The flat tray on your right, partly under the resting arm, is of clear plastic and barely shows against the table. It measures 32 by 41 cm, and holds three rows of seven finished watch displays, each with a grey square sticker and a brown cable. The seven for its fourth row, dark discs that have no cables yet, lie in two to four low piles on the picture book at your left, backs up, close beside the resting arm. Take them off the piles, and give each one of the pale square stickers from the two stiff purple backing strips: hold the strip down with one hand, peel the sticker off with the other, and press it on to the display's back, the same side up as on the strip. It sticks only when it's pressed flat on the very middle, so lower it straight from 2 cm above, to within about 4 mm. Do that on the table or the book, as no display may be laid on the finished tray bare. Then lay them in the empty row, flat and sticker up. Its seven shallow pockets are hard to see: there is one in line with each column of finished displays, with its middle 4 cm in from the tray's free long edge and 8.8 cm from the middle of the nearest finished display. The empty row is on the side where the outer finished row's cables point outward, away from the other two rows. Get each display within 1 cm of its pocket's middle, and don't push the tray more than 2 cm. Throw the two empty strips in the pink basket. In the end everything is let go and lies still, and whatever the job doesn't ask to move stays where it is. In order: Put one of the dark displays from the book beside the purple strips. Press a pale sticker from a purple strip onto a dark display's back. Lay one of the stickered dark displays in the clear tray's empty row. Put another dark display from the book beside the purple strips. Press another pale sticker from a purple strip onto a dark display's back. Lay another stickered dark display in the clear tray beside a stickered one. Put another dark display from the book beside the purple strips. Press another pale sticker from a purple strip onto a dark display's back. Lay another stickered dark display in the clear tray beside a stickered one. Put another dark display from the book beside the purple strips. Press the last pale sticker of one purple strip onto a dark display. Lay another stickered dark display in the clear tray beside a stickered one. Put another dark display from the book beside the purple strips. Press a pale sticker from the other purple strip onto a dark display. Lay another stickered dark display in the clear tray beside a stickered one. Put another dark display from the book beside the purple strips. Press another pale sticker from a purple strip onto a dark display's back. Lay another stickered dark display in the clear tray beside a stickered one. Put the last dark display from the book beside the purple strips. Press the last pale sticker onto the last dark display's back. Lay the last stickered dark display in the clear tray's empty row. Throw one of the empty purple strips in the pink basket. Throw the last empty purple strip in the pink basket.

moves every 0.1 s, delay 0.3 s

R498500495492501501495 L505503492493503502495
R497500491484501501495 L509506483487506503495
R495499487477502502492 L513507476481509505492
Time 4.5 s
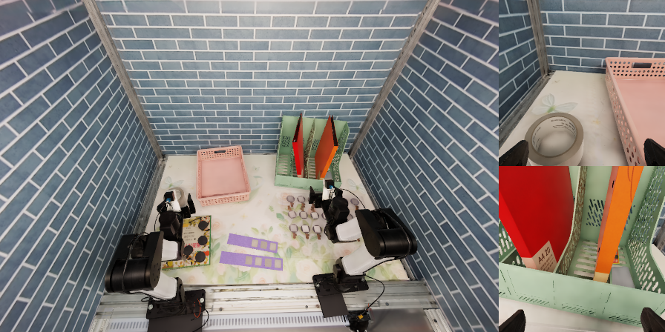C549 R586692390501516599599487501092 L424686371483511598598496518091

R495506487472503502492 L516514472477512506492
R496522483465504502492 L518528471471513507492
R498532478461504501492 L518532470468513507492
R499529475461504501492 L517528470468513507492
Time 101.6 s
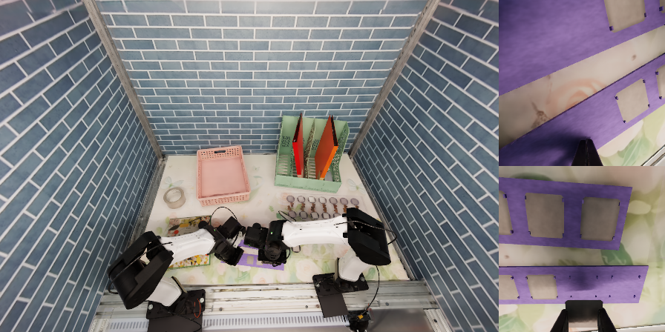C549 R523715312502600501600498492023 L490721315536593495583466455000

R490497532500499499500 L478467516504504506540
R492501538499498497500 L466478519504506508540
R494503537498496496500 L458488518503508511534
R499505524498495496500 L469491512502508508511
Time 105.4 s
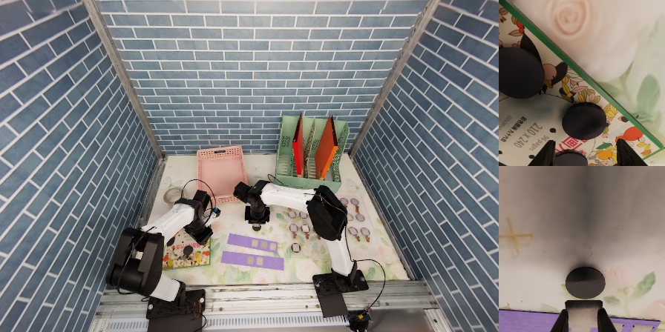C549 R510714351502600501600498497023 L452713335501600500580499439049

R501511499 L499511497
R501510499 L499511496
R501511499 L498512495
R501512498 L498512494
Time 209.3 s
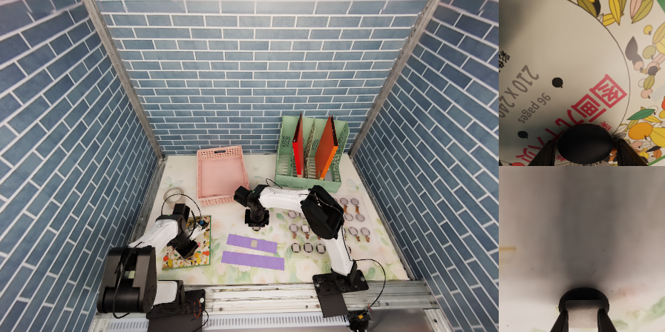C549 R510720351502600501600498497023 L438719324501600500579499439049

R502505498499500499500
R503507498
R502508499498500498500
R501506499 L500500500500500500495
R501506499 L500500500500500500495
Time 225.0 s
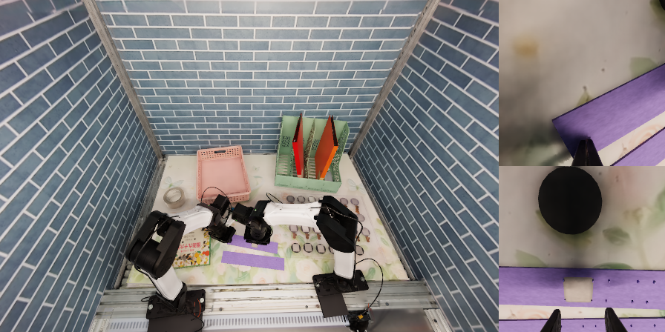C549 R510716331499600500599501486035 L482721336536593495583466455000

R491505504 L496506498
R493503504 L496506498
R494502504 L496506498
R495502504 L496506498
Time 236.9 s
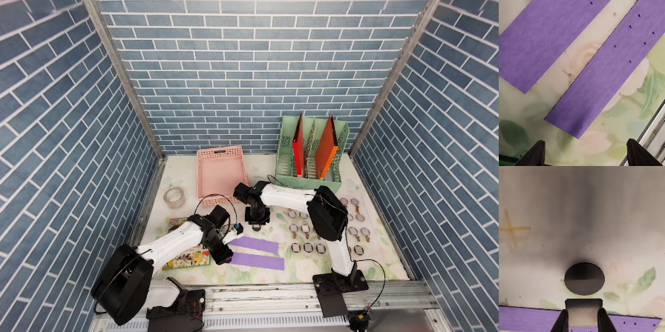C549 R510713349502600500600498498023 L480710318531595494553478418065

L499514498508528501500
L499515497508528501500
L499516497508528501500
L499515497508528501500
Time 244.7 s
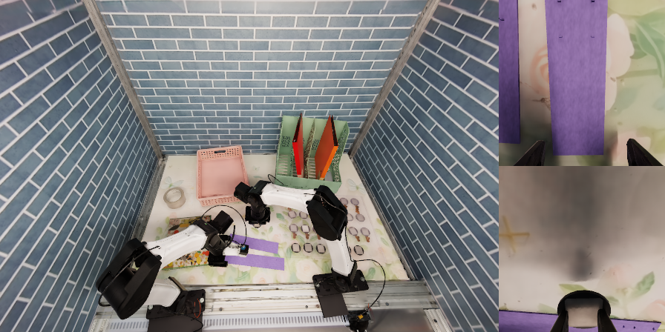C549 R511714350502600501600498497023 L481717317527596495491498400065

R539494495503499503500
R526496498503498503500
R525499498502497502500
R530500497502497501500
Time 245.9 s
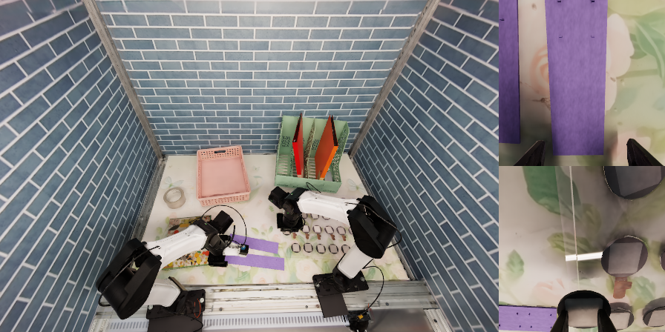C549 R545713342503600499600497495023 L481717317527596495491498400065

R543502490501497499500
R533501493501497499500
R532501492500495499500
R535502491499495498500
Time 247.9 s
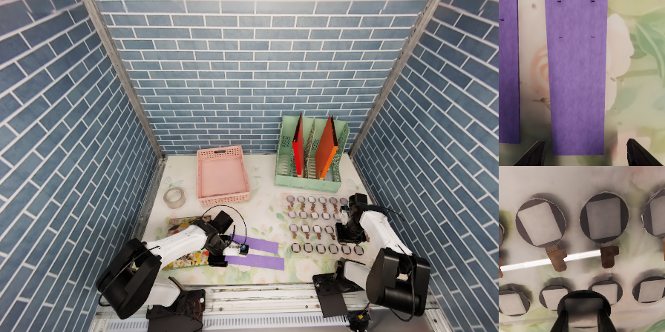C549 R602711331505600502599495490023 L481717317527596495491498400065

R540501493500493500500
R530499500502492500500
R532499503503491499500
R535499501503491499500
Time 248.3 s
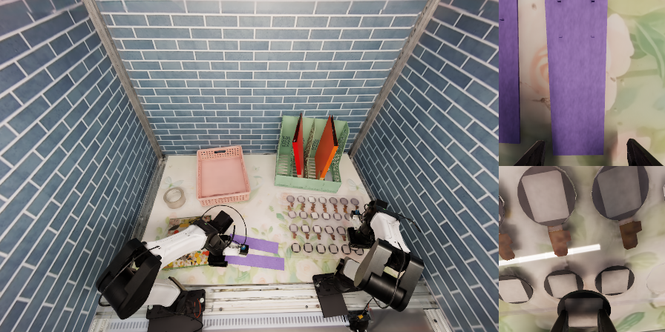C549 R612712325505600499599495491023 L481717317527596495491498400065

R539500499503493499500
R534499501503493499500
R524506504503493499500
R517511505503494499500
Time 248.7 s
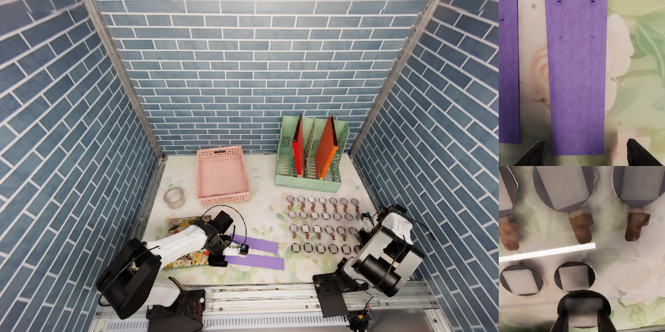C549 R623712323505600498600495492023 L481717317527596495491498400065

R512514505503495499500
R509514504503496500500
R506514503502497501500
R504514502502497501500
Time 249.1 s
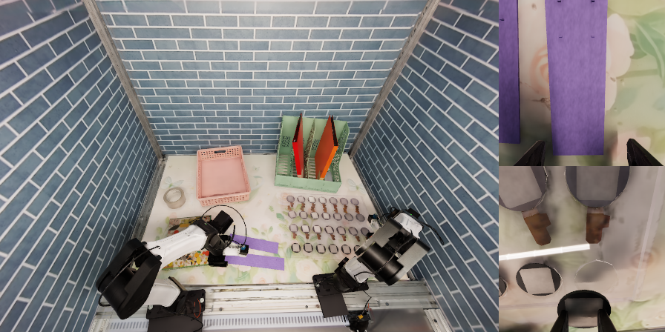C549 R630713322506600499600494495023 L481717317527596495491498400065

R502512502502498501500
R501513501502498501500
R500513502502498502500
R499513501502498502500
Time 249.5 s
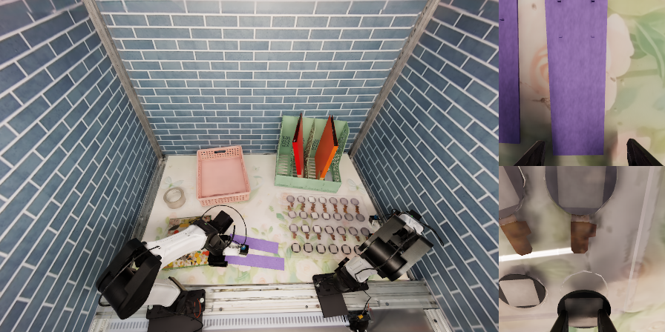C549 R633716323507600500600493497023 L481717317527596495491498400065

R498510502502498502500
R497507502
R497506502502499502500
R496506502501499503500
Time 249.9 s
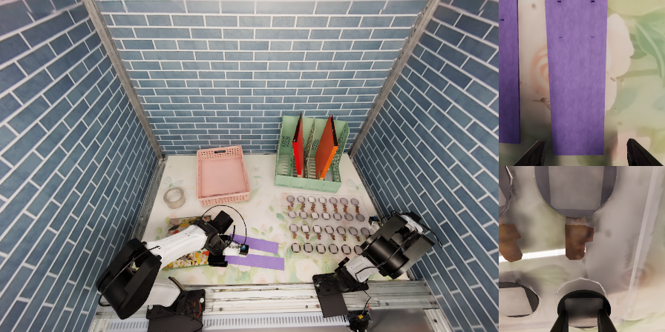C549 R634718323507600500600493497023 L481717317527596495491498400065

R496506501501499503500
R496505501
R497503501
hold
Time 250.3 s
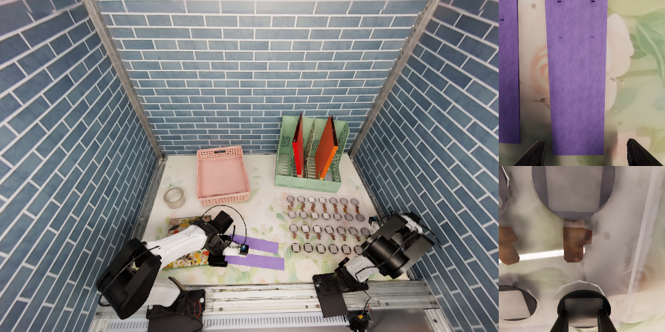C549 R634719323507600500600493498023 L481717317527596495491498400065

hold
hold
hold
hold
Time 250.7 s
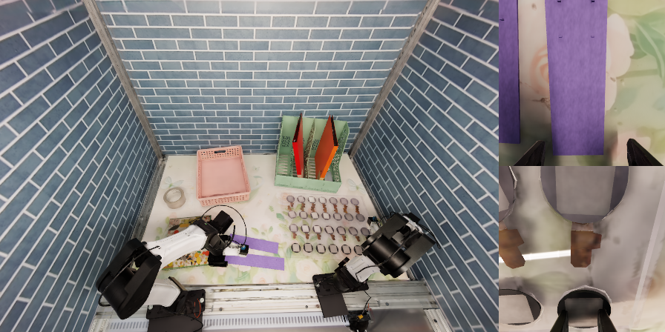C549 R633720323506600501600495498023 L481717317527596495491498400065

R500500499500500500514 L502503503
R500500499500500500509 L503505506
L503507506
L504507506
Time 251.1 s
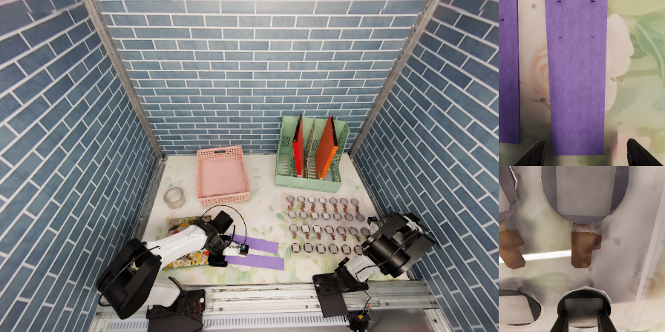C549 R633720323505600502600495498025 L481717316527596495491498400065

R500493500 L504506506502501498500
R500487500 L503507504
R497473503 L502507503
R495459507 L502506503
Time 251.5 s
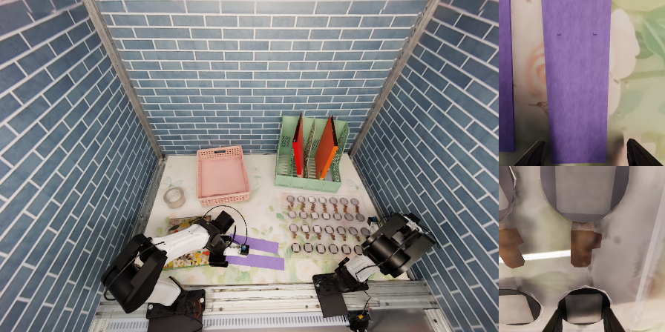C549 R633720323505600502600495498033 L481719317526596494491496400065

R496461508 L502503504
R482468512 L501504502
R469476514 L500505501
R465477517498502502500 L499506500
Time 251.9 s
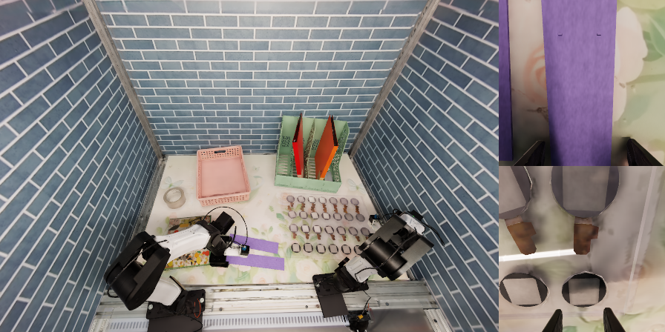C549 R633714324506600502600494499033 L481721317527596494491497400065

R467476519499504501500 L498506500
R468476520499506501500 L497506499
R468478520499506501500 L497506498
R467477520500506501500 L496505497
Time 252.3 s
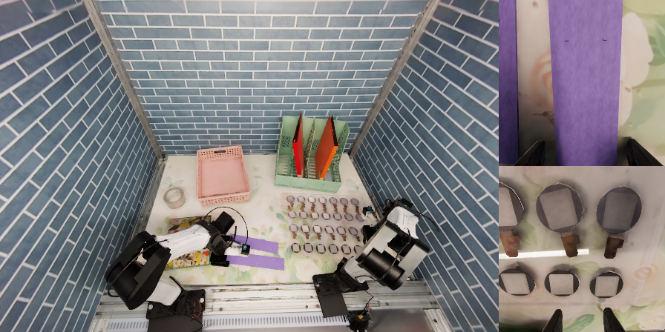C549 R624707329504600502600495503033 L482721318528596496490498400065

R467477520500507500500 L496505497
R467478520500507501500 L495505497
R467478521500507501500 L495505496499500502495
R467479521499507501500 L495505496499500502495
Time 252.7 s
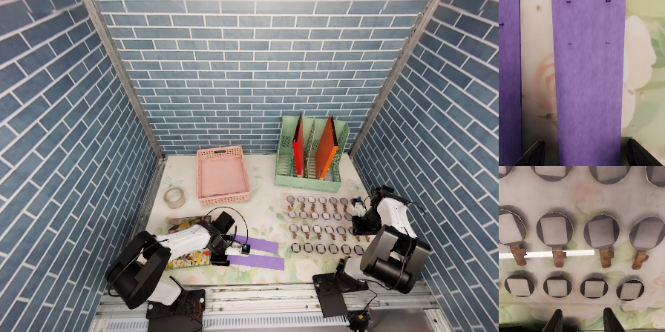C549 R614702337503600501600497504033 L483721319529596496490499400065

R468481520499506501500 L495505496499500502492
R472483518499507501500 L494505496499500503492
R475484515499507501500 L494505496499500503492
R484488510500506501500 L494505497499500504492
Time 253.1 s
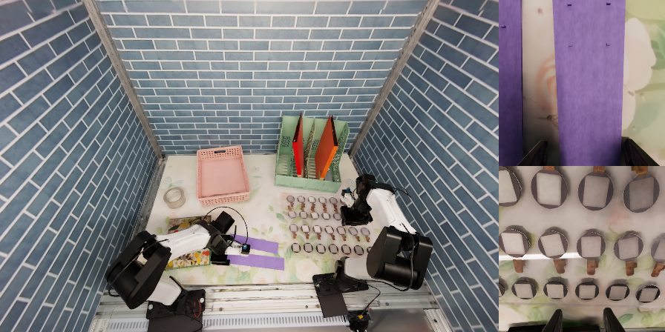C549 R603697344502600501600498504033 L483721319530595496490499401060

R491491505500505500500 L493505497499500504492
R497493501500504500500 L493500498500500504492
R498493501 L493495498500500504492
R498493502 L493484498499500504492
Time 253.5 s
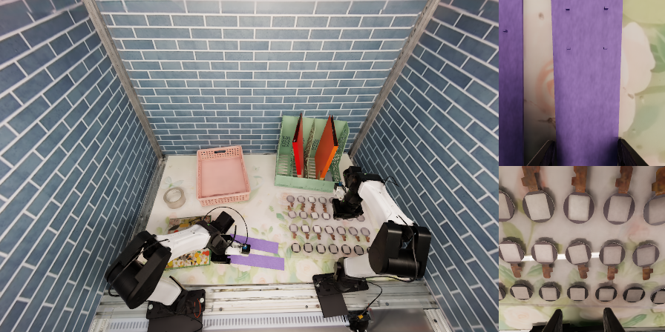C549 R596694349501600500600499501033 L484721319532595496490499401048

R499493503 L494476498499500504495
R499495503 L495470500500500503506
R500497501 L499468505503500501500
L502473507504500499500
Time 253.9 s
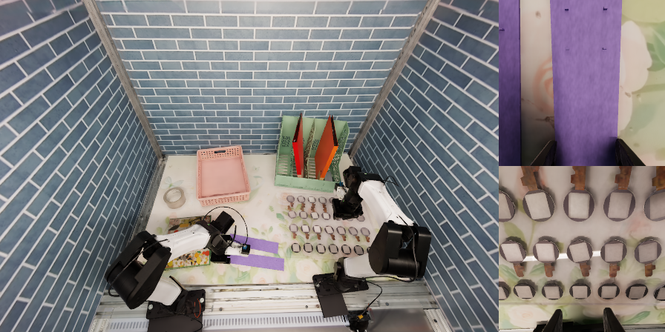C549 R595693348500600500600500498033 L483720318530595494490497401046

L504475508505500498500
L505476509505500498500
L506475510505500497500
L507473512506500497500
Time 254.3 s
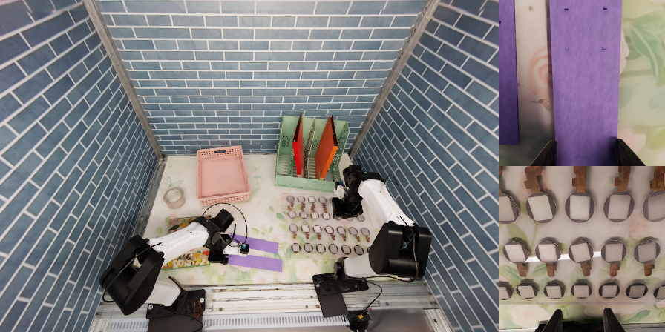C549 R595692349500600500600500498033 L481716316526596491490494401046

L507474511506500497500
L507474510506500496500
L507476510506500496500
L507479510505500496500
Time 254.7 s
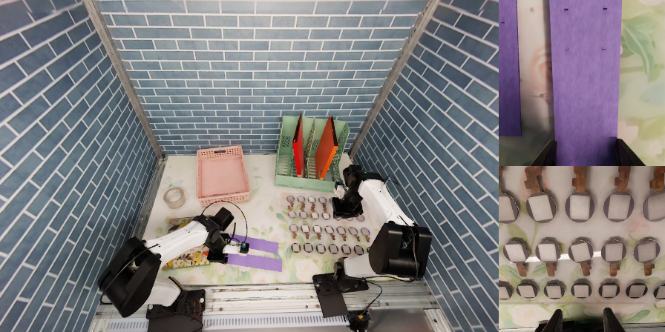C549 R595692349500600500600500498033 L480713316525596491490493401046

L507481510505500496500
L507483510506500496500
L508484511506500496500
L508484511506500496500
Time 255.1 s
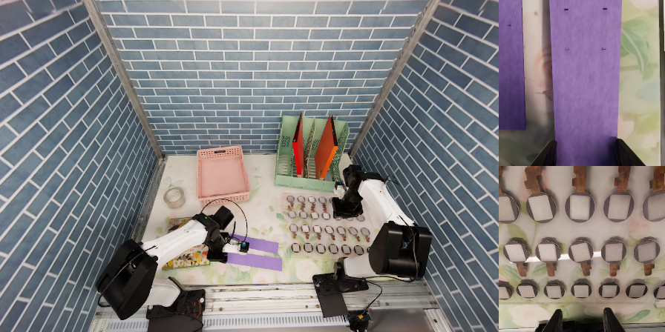C549 R595692349500600500600500498033 L480711316525596491490493401046

L508484511506500496500
L507486510505500496500
L504491506504500498500
L502497502
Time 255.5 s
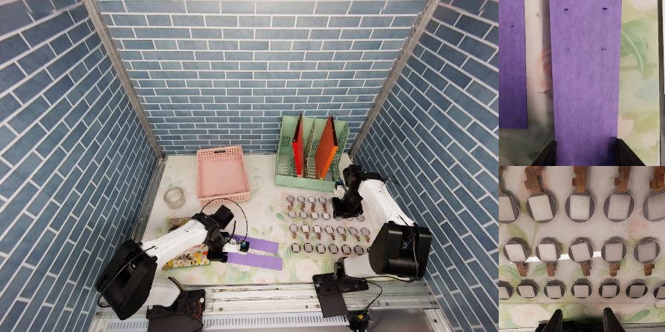C549 R595692349500600500600500498033 L481709317525596491490494401046

hold
hold
hold
hold
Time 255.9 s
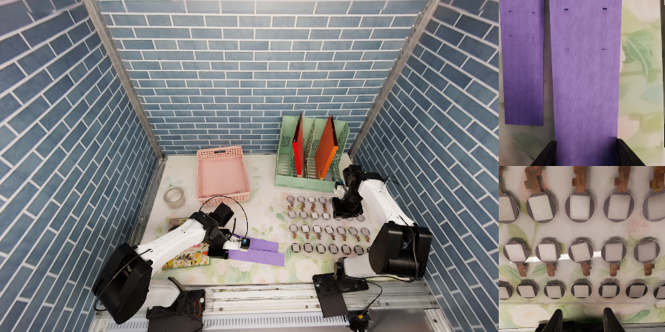C549 R595692349500600500600500498033 L482707318528596495490498401046

L498493509500492500500
L496485519500485500500
L494478527500478499500
L491477530499474500500
L489479528497473501500
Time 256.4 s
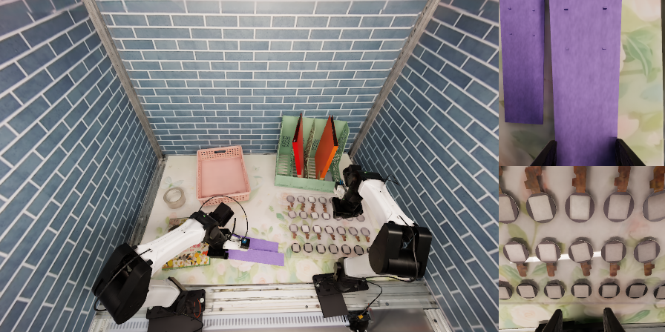C549 R595692349500600500600500498033 L482706319527596496492498400046

L489481527496472502500
L489485529495471502500
L488487530495471501500
L487493533496470501500
